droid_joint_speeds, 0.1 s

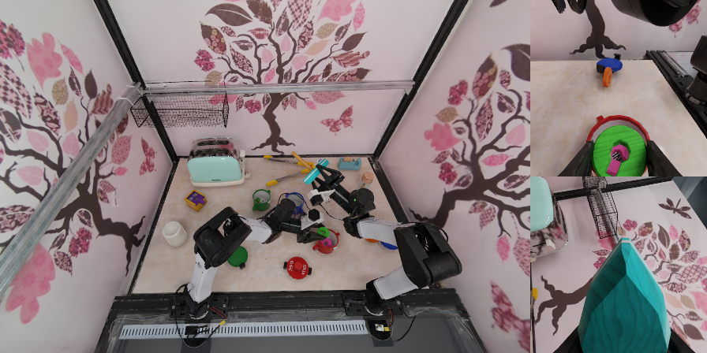R joints 15 88 34 72 -28 -71, 376 -122 286, 69 67 27, -6 -32 95, 58. L joints -50 116 57 37 46 13, 226 -147 109, -12 -96 -26, -99 11 4, 44. Camera -139 68 879, 65 0 -76, -2 -100 -1

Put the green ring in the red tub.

[0.00, 0.00, 0.00, 0.00, 0.00, 0.00, 0.82, -0.11, 0.22, 0.37, -0.34, -0.05, 0.17, 1.00]
